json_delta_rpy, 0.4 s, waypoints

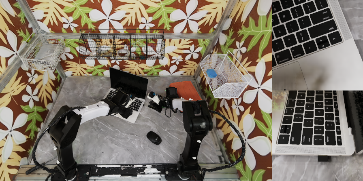R 415 -150 54, 32 73 -60, 92 -39 2, 29. L 361 9 64, 38 -36 -85, -69 -72 0, 65. Camera -119 -42 885, 62 -1 -78, -1 -100 0

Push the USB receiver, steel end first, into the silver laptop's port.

{"done": true}
